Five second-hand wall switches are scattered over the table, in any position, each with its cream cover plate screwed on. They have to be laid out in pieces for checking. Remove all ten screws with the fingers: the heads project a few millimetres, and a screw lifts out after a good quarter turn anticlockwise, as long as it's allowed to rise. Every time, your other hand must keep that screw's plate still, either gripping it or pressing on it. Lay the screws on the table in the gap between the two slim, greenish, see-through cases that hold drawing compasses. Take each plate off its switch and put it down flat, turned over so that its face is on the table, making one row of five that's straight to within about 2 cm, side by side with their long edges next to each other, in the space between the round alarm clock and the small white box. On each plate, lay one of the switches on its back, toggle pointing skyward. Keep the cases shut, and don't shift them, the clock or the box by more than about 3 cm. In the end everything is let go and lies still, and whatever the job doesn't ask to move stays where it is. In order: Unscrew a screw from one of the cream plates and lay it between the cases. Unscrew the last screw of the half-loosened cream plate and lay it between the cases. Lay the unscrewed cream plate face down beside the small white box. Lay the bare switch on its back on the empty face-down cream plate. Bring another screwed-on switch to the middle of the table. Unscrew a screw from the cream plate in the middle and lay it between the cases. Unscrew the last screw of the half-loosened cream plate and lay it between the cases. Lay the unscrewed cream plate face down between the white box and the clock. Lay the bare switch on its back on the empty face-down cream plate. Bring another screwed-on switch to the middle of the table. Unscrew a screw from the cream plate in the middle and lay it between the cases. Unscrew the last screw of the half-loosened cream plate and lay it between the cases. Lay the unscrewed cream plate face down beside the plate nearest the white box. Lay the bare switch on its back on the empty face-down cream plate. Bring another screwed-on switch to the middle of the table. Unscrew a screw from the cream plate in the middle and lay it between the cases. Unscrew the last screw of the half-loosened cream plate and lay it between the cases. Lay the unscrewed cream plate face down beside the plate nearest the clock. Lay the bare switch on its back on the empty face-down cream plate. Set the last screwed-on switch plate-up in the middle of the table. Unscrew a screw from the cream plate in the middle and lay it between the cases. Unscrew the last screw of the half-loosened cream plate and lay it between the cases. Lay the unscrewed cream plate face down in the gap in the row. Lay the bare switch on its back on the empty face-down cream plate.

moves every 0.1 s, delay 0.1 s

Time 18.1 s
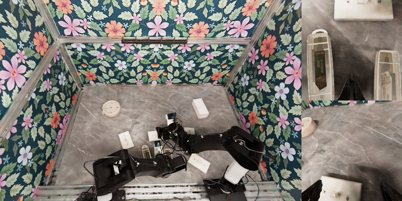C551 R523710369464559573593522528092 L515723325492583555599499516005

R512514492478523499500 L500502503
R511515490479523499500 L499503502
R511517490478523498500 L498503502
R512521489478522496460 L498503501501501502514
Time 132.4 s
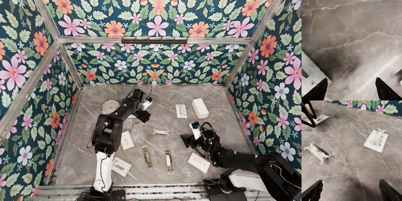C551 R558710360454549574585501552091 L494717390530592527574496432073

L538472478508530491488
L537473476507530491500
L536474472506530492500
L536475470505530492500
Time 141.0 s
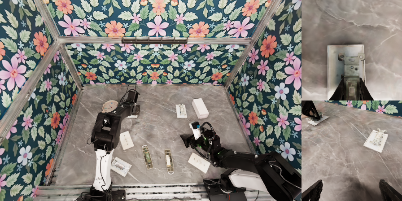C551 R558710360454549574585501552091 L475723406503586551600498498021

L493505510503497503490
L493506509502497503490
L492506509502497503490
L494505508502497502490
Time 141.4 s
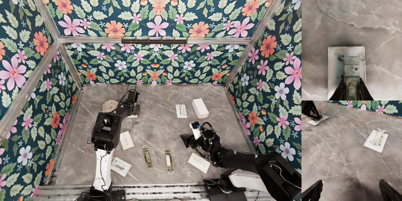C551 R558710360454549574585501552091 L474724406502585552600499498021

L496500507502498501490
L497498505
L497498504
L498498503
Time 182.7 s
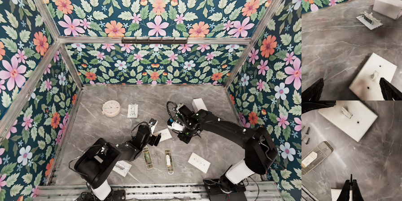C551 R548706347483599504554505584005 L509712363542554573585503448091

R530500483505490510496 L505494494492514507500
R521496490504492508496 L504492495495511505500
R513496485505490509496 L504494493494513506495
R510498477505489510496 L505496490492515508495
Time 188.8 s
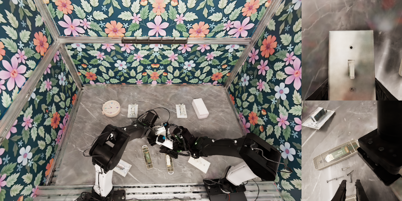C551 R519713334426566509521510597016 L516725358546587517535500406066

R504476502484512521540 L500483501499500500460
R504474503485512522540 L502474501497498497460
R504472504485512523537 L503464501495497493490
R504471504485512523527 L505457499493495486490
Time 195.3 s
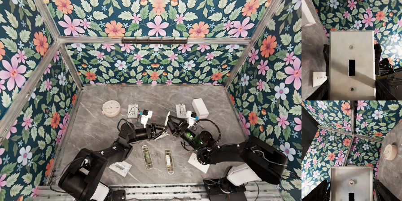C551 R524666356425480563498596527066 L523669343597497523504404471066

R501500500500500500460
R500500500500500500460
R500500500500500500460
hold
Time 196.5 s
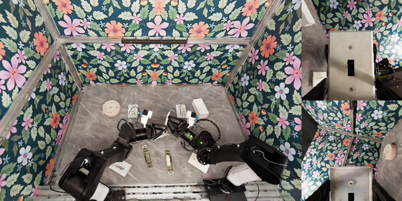C551 R524666356425481563498596527066 L523669343597497523504405470080

R508502495500500499490 L489501498
R514505489500500498490 L481502495
R519516497497500490490 L472507495501498505500
R519525509496500483490 L468515494503496511500
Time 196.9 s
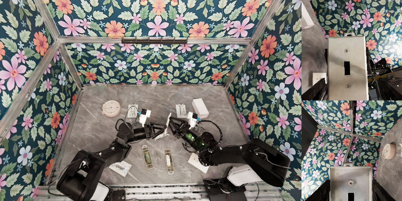C551 R527667353425482563499597526066 L519667343597496525504405468086

R514534523494500476490 L469523495505494516500
R506543528492498472490 L471533498505493520500
R498543530491496470490 L472545501503492523506
R496540531492495470490 L473552504502491525506
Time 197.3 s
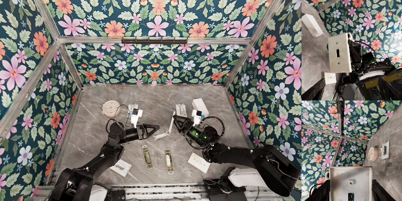C551 R533674363426502567520596520066 L510667343594505533519412457089

R496542532491495470490 L473553505503490525500
R497546531491495469490 L473551506504489525500
R499545531491495469490 L472549507505488525500
R501544531491495470490 L471549507506488525500
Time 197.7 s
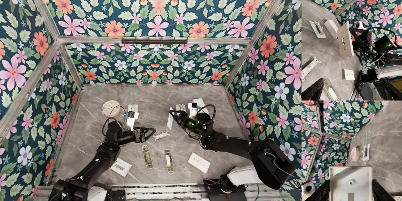C551 R532683375429527564545588513066 L503676345587522543542422453091

R502542531491496470490 L471549507506488525500
R504542531491496470490 L470548507506488525500
R505542531491496470490 L470545507507488525500
R508542532492497470490 L469543508508488525500
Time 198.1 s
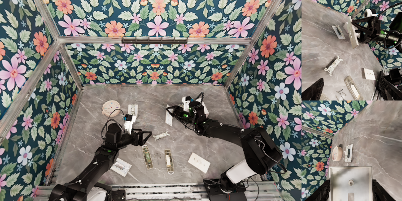C551 R531692386437550559566574508066 L496686347576535555563439452091

R510543533491498469490 L469541508508487525500
R511543532491499469490 L468541509508487524500
R512542532491499469490 L469539508508487524500
R513542531491499469490 L470537509510488524500
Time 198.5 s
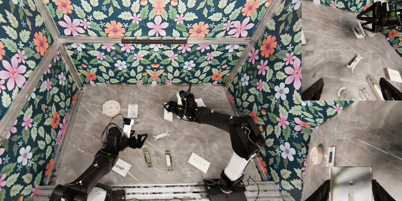C551 R531701398452569554583555505066 L488696350559544567580459456091

R515543530491499468490 L471535510510488524500
R516544529490499468490 L471534510510488524500
R517545524490499469490 L476527508511489522500
R517542517490499472490 L480519507511490520500
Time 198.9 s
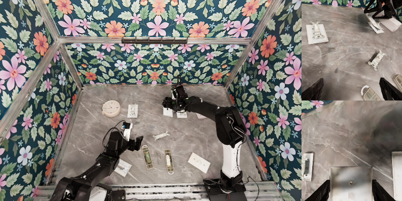C551 R532709409469580551594535502066 L482704352544549575590480461091

R517539511491500475490 L484512505510491517500
R515529503493500482490 L487507504507493512500
R512526500494499484490 L490506502503495507500
R509524497494499485490 L492508499500496504500
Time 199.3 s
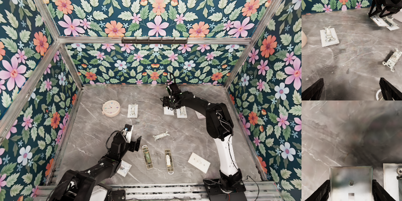C551 R535717415485588546599516500066 L479706354532547583594497466091

R505523500495499486490 L494510497499498503500
R505524499495499486490 L496511496498499502500
R506523497494499487490 L496511496
R507522497495499490490 L497511496497499501500
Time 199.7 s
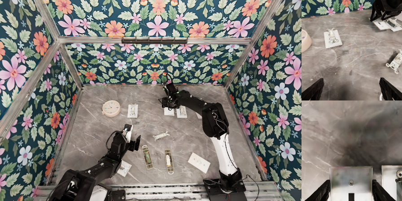C551 R535721416495590543600506500066 L478707354529546584595499467091

R507521496496499493490 L498507497
R506521495497499494490 L499503499
R505521495497499495490
R505521495497499495490
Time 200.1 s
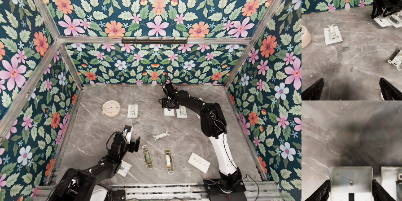C551 R536722416497590543600503500066 L477708354528548583595500468091

R505521495497499495490
R504520496497499496490
R504519496497499496490
R504520496497499496490
R504519495497499496490
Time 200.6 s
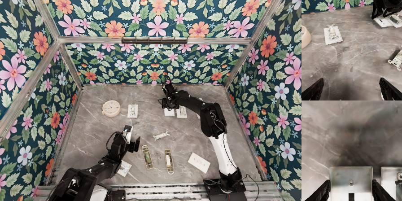C551 R536723416497590543600503501066 L477709354528548583595500468091

R504517495497499496490
R503511497498500497490
R501502499
hold
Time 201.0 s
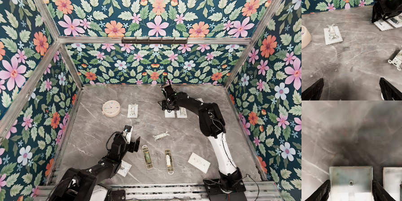C551 R537727415500591541600500501066 L477709354528548583595500468091

hold
hold
R500500499499500500514
hold
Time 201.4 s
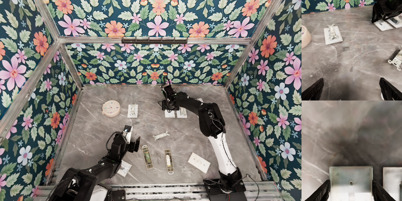C551 R537727415500591541600499501066 L477709354528548583595500468091

R500499499499500500512
R499497500
R499489500
R500480500
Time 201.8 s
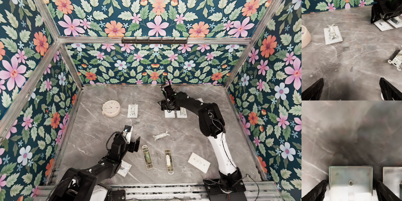C551 R537727415501592540600499501078 L477709354528548583595500468091

R499473501
R497469503501498501500
R495467498502490502500
R493467491502483503500
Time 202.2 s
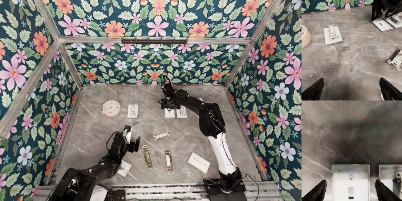C551 R537723416501592539600498503078 L477709354528548583595500468091

R492469482502477504500
R488463481504473506500
R484460483507472508500
R482462484508471509500
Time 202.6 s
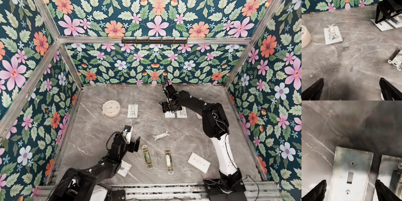C551 R537722408495594534598497522078 L477709354528548583595500468091

R482467482508471509500
R481471480507470509500
R480471480507470509500
R479471480507469510500
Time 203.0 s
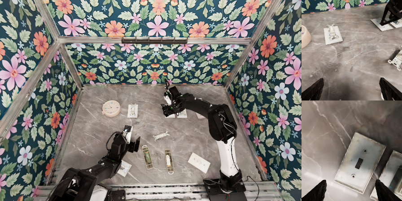C551 R535719400482593531587501549078 L477709354528548583595500468091

R479471478507469510500
R480472477507469510500
R480472476507469509478
R481473475507469509478
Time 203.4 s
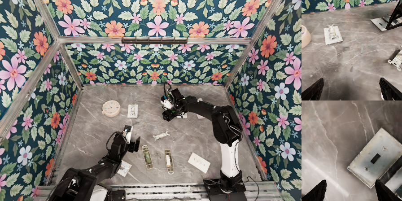C551 R532718392470592524570504571068 L477709354528548583595500468091

R481473474507469510488
R482474473506469510500
R482474473506469510500
R483474472505469510500
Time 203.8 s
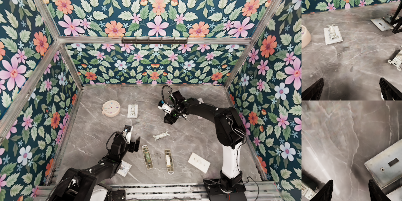C551 R529717385461591516548505587057 L477709354528548583595500468091

R484476469504469509500
R486477466503469509500
R486478464503469508500
R487479463502470508500
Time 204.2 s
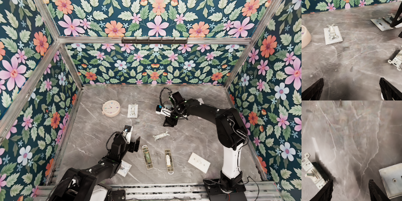C551 R526715377455589506522505597057 L477709354528548583595500468091

R488480463502470508500
R489482463502470508500
R490485463502470508500
R491486465501472508500
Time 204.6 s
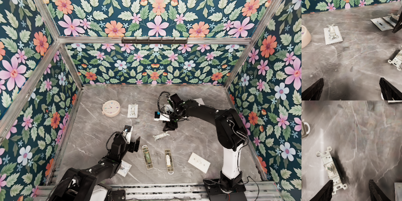C551 R523715369453588494495504600057 L477709354528548583595500468091

R493486471500478508500
R495491477500481507500
R496494482499484507500
R496497484499485506500
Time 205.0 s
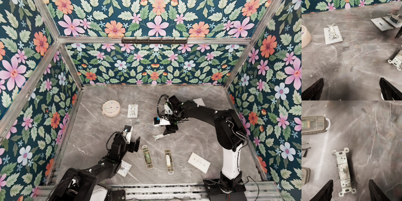C551 R522715364452587487477502597057 L477709354528548583595500468091

R495500484498487506500
R495500487497490505500
R495499489497494505500
R496499490497496504500
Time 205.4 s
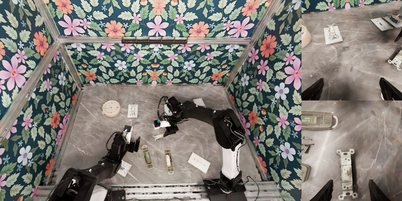C551 R522717363452586483467500594057 L477709354528548583595500468091

R496500492497497505500
R496500491497498504500
R497500491496498504500
R497498491497498504500
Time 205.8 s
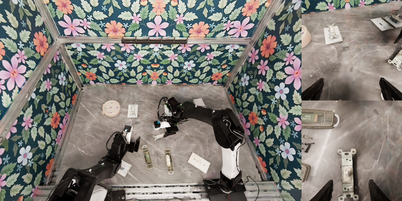C551 R522718362453586482466501594057 L477709354528548583595500468091

R496497492497498504500
R496496492497498504500
R496496492497499504500
R497496493497499504500
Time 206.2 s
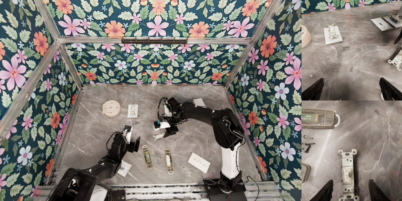C551 R522718362452586481465501594057 L477709354528548583595500468091

R498496495498499503500
R498495498
R499496500
R500496500
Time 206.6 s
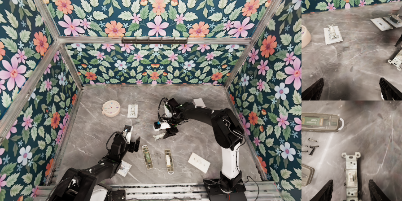C551 R521718360450584479464503593057 L477709354528548583595500468091

R500497501
R501497501
R501497501
R500497501
R500497501
R500497501
R501498501
R500498501
hold
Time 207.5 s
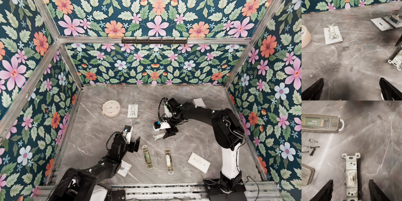C551 R521717360450584479464502593057 L477709354528548583595500468091

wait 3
R498508501500499500500
R495514501
R495515501500498500500
R496520500
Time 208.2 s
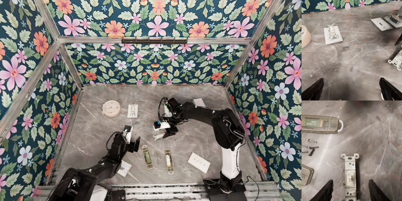C551 R520717360449584480464500593057 L477709354528548583595500468091

R497524499498498498500
R498527498498498498500
R499525498498498498500
R500523498
